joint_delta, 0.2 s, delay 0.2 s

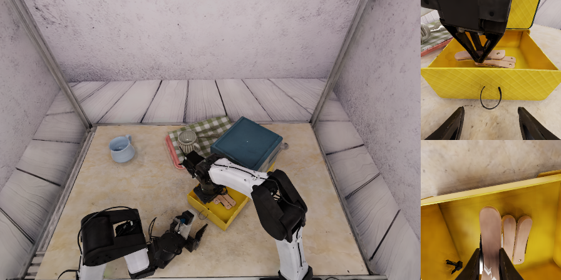R joints 43 113 85 -55 8 2, 308 -56 67, 18 -3 -98, 63 -76 14, 23. L joints -67 114 17 78 -28 -10, 215 -6 45, 75 -60 -29, -62 -78 0, 61. Camera -133 -57 890, 66 0 -75, -1 -100 -1

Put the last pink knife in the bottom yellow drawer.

R496506466543495492497 L500500500500500500501
